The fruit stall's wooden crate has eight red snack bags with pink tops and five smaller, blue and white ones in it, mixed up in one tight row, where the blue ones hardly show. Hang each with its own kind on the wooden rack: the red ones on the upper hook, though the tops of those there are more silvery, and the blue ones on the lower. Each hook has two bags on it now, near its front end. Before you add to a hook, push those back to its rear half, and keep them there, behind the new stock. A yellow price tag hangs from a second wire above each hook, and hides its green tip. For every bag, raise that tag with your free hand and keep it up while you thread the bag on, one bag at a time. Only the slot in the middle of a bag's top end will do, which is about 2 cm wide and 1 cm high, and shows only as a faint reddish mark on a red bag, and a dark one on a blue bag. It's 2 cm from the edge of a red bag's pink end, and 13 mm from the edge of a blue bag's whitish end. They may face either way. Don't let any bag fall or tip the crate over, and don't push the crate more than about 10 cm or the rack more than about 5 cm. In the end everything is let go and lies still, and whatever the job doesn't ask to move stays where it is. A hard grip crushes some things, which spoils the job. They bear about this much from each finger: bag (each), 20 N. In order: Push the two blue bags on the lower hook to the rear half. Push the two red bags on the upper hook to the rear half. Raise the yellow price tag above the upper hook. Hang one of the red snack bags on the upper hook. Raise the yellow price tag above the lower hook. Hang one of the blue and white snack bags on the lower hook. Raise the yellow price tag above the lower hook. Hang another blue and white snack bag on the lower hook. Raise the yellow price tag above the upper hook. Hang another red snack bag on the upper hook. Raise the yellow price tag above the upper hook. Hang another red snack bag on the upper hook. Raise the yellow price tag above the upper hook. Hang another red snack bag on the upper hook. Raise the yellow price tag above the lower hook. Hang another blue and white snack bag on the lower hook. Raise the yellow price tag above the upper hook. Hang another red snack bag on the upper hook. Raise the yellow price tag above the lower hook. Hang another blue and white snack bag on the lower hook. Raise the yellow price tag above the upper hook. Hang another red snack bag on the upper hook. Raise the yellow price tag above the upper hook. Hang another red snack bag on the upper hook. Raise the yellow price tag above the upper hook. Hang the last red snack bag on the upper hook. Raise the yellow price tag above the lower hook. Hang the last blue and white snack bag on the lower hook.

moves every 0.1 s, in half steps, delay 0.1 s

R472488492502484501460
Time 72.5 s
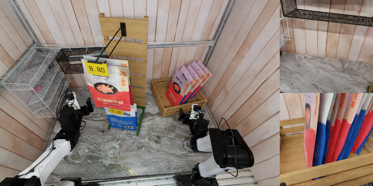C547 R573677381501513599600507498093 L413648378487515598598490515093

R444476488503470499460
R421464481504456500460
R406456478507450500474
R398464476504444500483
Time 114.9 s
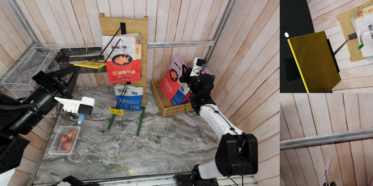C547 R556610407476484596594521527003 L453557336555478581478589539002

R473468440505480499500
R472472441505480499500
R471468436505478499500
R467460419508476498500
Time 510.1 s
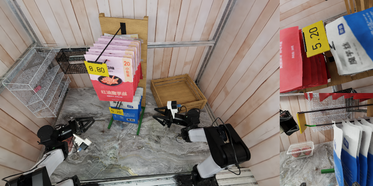C547 R515654359404490525524511596050 L437648346587497550485593533050

hold
hold
hold
hold
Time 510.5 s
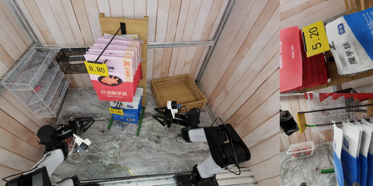C547 R515654359404490525524511596050 L437648346587497550485593533050

hold
hold
hold
hold
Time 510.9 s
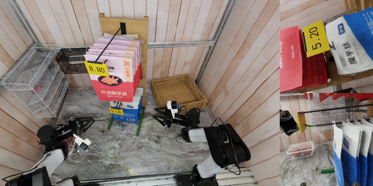C547 R515654359404490525524511596050 L437648346587497550485593533050

done
